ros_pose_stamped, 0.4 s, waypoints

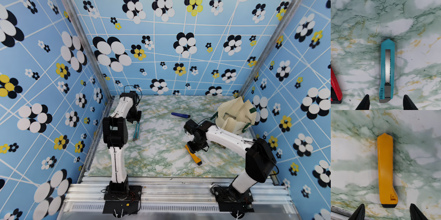R 225 -109 85, 1 1 -100, 47 -88 -1, 52. L 424 288 88, -1 0 -100, -1 -100 0, 39. Camera -120 71 885, 64 0 -77, 1 -100 0
right_pose: {position: {x: 0.2247, y: -0.1090, z: 0.0847}, orientation: {x: -0.970, y: -0.242, z: -0.007, w: 0.005}}
right_gripper: {position: 0.0522}
left_pose: {position: {x: 0.4236, y: 0.2879, z: 0.0884}, orientation: {x: -1.000, y: 0.003, z: 0.004, w: 0.000}}
left_gripper: {position: 0.0394}

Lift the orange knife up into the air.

right_pose: {position: {x: 0.2232, y: -0.1071, z: 0.0748}, orientation: {x: -0.969, y: -0.247, z: 0.003, w: -0.004}}
right_gripper: {position: 0.0528}
left_pose: {position: {x: 0.4236, y: 0.2879, z: 0.0887}, orientation: {x: -1.000, y: 0.003, z: 0.004, w: 0.000}}
left_gripper: {position: 0.0403}
